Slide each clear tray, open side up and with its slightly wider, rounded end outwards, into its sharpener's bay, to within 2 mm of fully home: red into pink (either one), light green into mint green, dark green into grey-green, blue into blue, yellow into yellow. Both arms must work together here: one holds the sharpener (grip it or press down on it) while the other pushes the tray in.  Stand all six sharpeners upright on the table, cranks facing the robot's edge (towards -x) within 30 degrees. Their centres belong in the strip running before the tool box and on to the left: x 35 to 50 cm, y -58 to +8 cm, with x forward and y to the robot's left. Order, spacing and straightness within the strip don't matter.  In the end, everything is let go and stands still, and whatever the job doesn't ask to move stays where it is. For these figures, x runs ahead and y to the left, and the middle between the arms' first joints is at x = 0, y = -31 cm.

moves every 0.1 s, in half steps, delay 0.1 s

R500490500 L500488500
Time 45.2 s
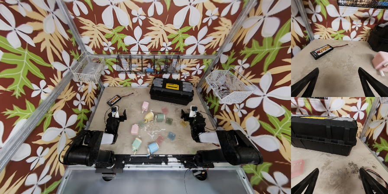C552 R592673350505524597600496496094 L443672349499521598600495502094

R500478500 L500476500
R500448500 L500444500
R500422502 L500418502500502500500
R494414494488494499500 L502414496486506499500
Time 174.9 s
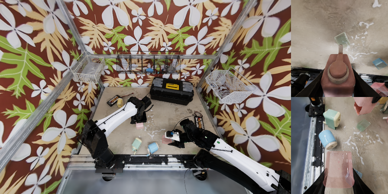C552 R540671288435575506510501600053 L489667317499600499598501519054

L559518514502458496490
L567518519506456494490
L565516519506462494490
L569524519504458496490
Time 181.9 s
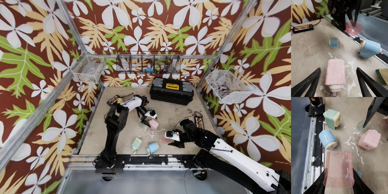C552 R540671288435575506510501600053 L517675321567551446438497421084

L506474506497498486500
L506480506497496490500
L504486504499498492500
L502492502
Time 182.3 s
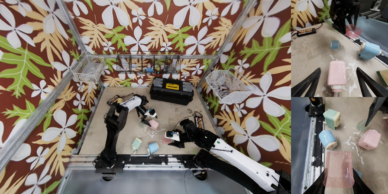C552 R540671288435575506510501600053 L517672322570547446439499421084

L502496500
hold
hold
hold
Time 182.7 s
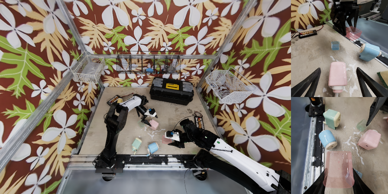C552 R540671288435575506510501600053 L517671322571545446439500421084

hold
L498514504
L495526508500498502500
L493548512
L493560512
L493564510500498502500
L494552506
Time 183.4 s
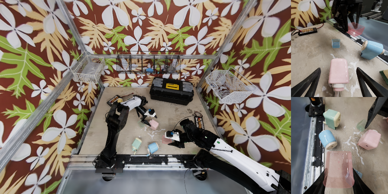C552 R540671288435575506510501600053 L517678323571545446440498420084

L496544504
L498538502
L498538500
L496536498
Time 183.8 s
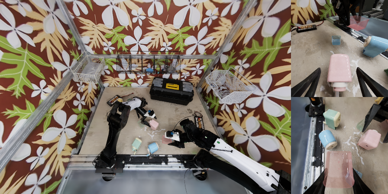C552 R540671288435575506510501600053 L517682324571545446441499420084

L496534498
L496530498
L496530498
L496530496
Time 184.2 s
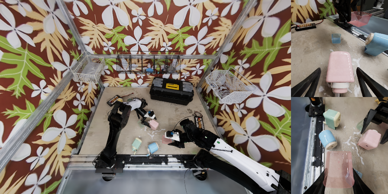C552 R540671288435575506510501600053 L517685324572545447441499420084

L496528496
L496522496
L496518498
L494516496
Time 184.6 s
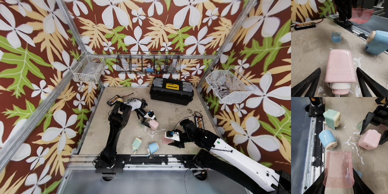C552 R540671288435575506510501600053 L517687324572545447441499420084

L494514496
L494514496
L496512498
L496510498
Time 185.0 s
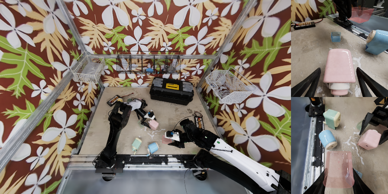C552 R540671288435575506510501600053 L516687324572545447441499420085

L498506500
L498504500
hold
hold
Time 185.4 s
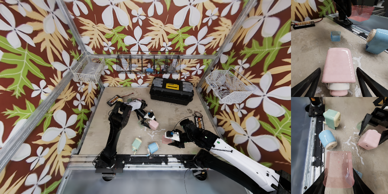C552 R540671288435575506510501600053 L516688324571545447441499420085

hold
hold
hold
L500488500
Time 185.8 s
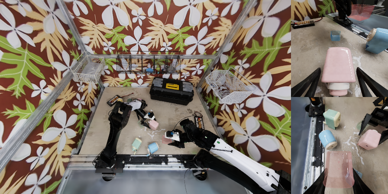C552 R540671288435575506510501600053 L516689324571546447440499420085

L500476500
L500446500500498500500
L500416500
L500402504504484498500
L500394504506472496500
L496416502504458498500
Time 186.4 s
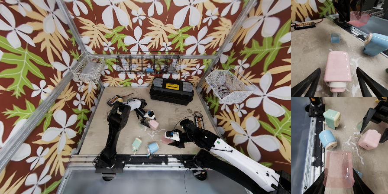C552 R540671288435575506510501600053 L515682323572546448443498418085

L499444508502450496500
L501466516502446494500
L502472524504444494500
L500466532509442493500
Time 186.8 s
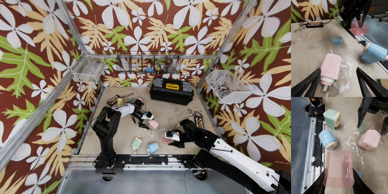C552 R540671288435575506510501600053 L512677319580548464462495408085

L498466534511440493500
L493464536511440493500
L493460538513440493500
L491460539513440493500
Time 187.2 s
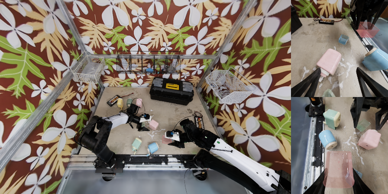C552 R540671288435575506510501600053 L509678317586549486488493401085

L489458537515438493500
L488458533515438491500
L486456533515438491500
L488456531517440491500
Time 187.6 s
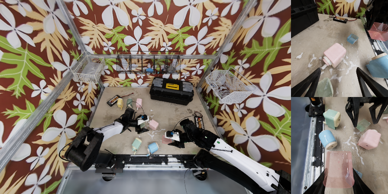C552 R540671288435575506510501600053 L504678318585551511517494402085

L488454531517440491500
L486456529515440491500
L484456529515442489500
L486456529515450489500
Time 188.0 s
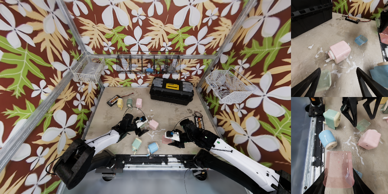C552 R540671288435575506510501600053 L501678317577553536544497410085

L486456529515448489500
L486456527515446489500
L490456525513456489500
L488456527513452487500
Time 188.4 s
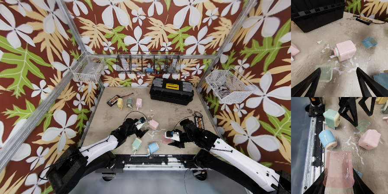C552 R540671288435575506510501600053 L499678317568554549559499419085

L488458527513448487500
L491460519513450487500
L488458523513454487500
L488458525513462487500
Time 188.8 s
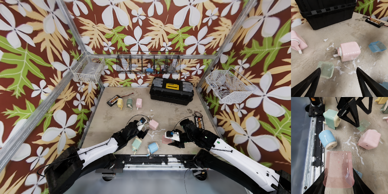C552 R540671288435575506510501600053 L498677318556553563574502433085

L490460523511474487500
L497460520511484485500
L501460516511488485500
L505460514511492485500
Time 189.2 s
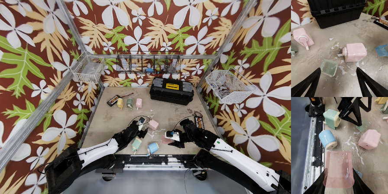C552 R540671288435575506510501600053 L496677319551553568579503439085

L505460512511492485500
L507462511511496487500
L508470507509498489500
L508482505505500492500
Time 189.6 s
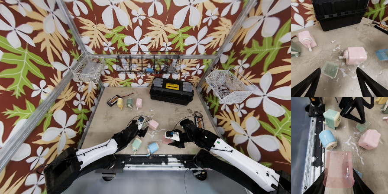C552 R540671288435575506510501600053 L496674320550549571581501442085

L506492500
hold
hold
hold
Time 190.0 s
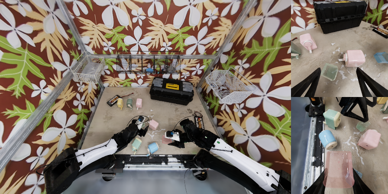C552 R540671288435575506510501600053 L497672321552546572581500442085

hold
L502502500500508502500
L504500500500518502500
L508500501500534502500
L512500501502548502500
L520500497502558500500
L533498492502566500500
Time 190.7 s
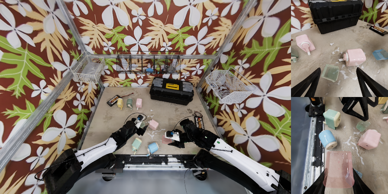C552 R540671288435575506510501600053 L496673322559547566575499434085

L541494491502572500500
L547486493504574496500
L543488493504574496500
L539496487502574498500
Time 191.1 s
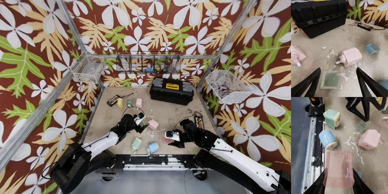C552 R540671288435575506510501600053 L500673325576547545551499414085

L535498484500574498500
L533500482500574498500
L529502480498572498500
L524506478496570498500
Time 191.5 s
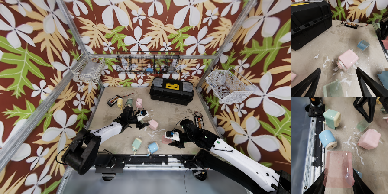C552 R540671288435575506510501600053 L505672328586547520522501403085

L520508477494570498500
L516508475492568497500
L512508473490568497500
L508508467488566497500
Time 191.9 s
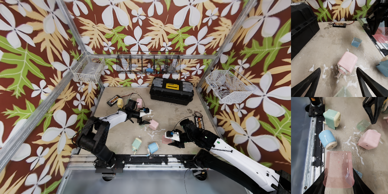C552 R540671288435575506510501600053 L510672331588548498495504400085

L503508464486566497500
L497508458484564497500
L493504453482562497500
L490498449478560496500
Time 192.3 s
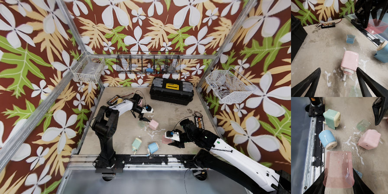C552 R540671288435575506510501600053 L513673334582551474466507406085

L490504445476546496500
L494510439476532496500
L499528436476520498500
L506536448478510498500
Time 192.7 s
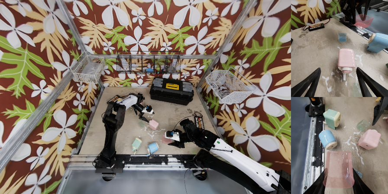C552 R540671288435575506510501600053 L513676332574551456446507416085

L509546459478504498500
L504540466480500499500
L506534474482500499500
L508526478482498499500
